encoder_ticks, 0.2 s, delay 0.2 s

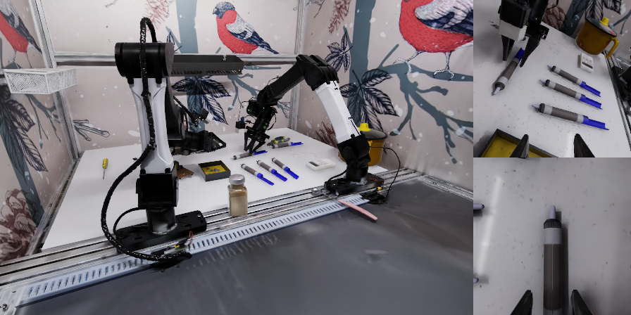R joints 16 125 90 -52 -30 -82, 386 -111 35, -7 51 -86, 99 15 1, 37. L joints -18 93 32 24 59 10, 272 64 109, 12 -94 -32, -90 -25 37, 40. Camera -511 336 390, 85 -37 -37, -40 -92 0
2225,3470,3078,1460,1710,1113,37,1845,3103,2411,2325,2716,2161,40

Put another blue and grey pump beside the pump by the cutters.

2226,3494,3061,1498,1708,1118,37,1845,3103,2411,2325,2716,2161,40
